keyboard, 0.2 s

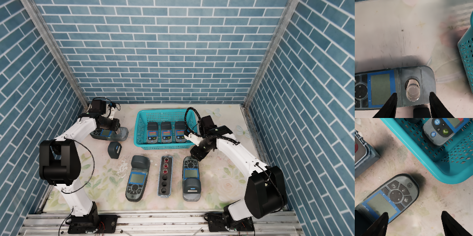R 111 759 421, -26 94 21, 64 1 77, 71. L -346 775 596, 10 85 52, 98 -1 -17, 46. Camera 890, 1 76 64, 100 -1 0

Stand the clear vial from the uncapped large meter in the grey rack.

L> d1 f5 w1
